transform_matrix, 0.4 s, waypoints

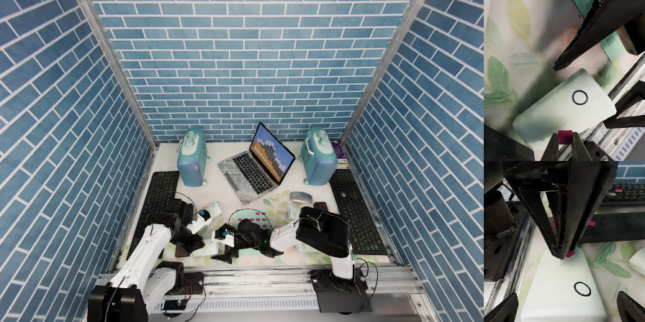R 127 163 54, 2 92 -40, 100 -2 1, 92. L 124 220 75, 0 -44 -90, -63 -70 34, 11. Camera -129 64 884, 64 -1 -77, -2 -100 0
right matrix: -0.002 1.000 0.018 0.127 0.399 -0.016 0.917 0.163 0.917 0.009 -0.399 0.054; gripper: 0.092
left matrix: 0.780 -0.626 -0.001 0.124 -0.563 -0.701 -0.439 0.220 0.273 0.343 -0.899 0.075; gripper: 0.011

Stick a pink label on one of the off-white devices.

right matrix: -0.008 1.000 -0.018 0.124 0.402 0.020 0.916 0.163 0.916 0.000 -0.402 0.053; gripper: 0.082
left matrix: 0.800 -0.599 0.010 0.119 -0.535 -0.722 -0.438 0.217 0.270 0.345 -0.899 0.061; gripper: 0.000
